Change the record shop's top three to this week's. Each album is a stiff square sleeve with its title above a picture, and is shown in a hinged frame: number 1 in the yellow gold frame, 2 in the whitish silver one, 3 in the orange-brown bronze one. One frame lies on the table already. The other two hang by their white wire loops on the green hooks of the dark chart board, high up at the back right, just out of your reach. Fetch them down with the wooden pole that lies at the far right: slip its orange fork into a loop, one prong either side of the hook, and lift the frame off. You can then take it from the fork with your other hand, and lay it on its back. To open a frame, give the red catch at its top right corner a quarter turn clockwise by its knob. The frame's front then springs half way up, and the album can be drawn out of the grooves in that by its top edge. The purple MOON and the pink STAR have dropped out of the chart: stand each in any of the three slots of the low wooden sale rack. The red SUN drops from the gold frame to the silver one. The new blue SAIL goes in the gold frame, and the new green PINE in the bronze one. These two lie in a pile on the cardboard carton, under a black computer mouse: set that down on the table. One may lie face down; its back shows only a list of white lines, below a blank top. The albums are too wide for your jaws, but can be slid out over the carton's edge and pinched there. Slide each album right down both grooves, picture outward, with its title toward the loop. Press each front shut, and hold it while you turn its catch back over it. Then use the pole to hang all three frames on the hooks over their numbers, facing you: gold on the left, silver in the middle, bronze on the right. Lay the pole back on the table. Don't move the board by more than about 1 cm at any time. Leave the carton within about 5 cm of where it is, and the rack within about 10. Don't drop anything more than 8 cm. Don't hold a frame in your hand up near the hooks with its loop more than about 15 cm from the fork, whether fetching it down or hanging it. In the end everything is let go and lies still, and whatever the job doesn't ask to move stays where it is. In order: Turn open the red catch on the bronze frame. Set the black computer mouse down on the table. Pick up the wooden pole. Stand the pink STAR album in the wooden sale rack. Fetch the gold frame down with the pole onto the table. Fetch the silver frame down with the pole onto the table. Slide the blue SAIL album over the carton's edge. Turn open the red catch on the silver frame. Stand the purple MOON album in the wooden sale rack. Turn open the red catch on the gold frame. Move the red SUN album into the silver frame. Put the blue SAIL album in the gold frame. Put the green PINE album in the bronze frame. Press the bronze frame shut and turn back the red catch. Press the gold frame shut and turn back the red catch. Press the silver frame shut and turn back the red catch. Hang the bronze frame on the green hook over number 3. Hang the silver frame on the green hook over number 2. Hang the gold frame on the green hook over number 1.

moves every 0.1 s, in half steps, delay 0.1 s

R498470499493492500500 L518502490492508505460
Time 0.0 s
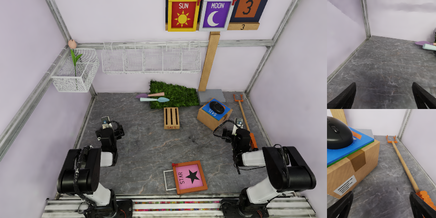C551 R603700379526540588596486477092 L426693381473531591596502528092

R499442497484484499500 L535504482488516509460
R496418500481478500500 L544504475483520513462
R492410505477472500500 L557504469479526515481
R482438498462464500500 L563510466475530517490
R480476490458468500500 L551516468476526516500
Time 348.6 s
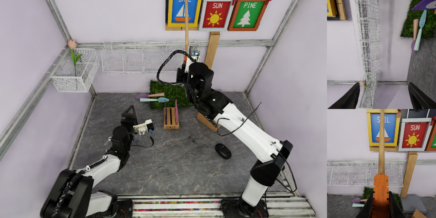C551 R526598395498503600600502502021 L464661379509502600498600498079

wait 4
R502506504498502499490
R504512509
R502520513497504498490
R503526518495504497490
R502532520494504494490
R502540520493504493490
R500546514491502492490
R499548509491502492490
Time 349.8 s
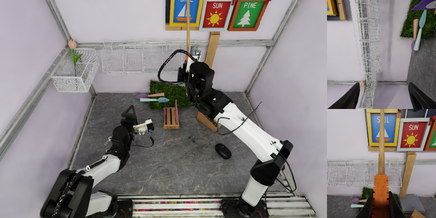C551 R527599396499504600600501501021 L464661379509502600498600498079

R500542504491502492490
R506530499494500494490
R509522494495500497490
R510524492493500496490
R506522499495502497490
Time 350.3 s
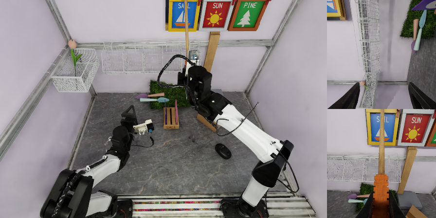C551 R528604396499508600600497501021 L464661379509502600498600498079

R502522501495502497490
R501522503
R501520503
R501520503
R501520503
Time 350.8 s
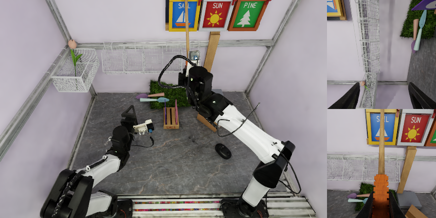C551 R528604395499508600600497501021 L464661379509502600498600498079

R501520503
R501518503
R501514503
R501508503
R501508503
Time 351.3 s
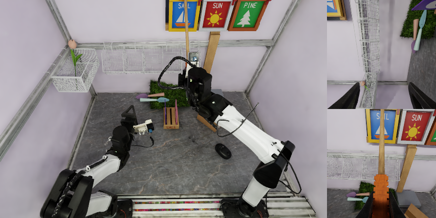C551 R528606396500509600600496501021 L464661379509502600498600498079

R499508502
R499506502
R499506502
R499506502
R499506502
R499506502
R499504502
R499504502
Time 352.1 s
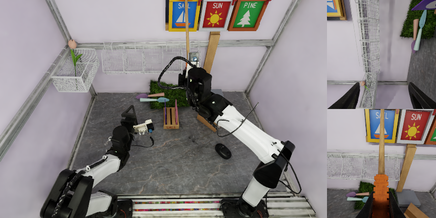C551 R528606396500509600600496500021 L464661379509502600498600498079

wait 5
R506508483499498497490
R513514463496496495490
R521514447496494495490
R525506438496492495490
R519510434498492496490
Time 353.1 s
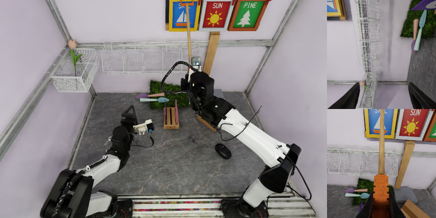C551 R531610392500512599600494500021 L464661379509502600498600499079

R516510437498490496490
R522516438497490498490
R530518441498492499490
R540526443497494501490
R545530446499494502490
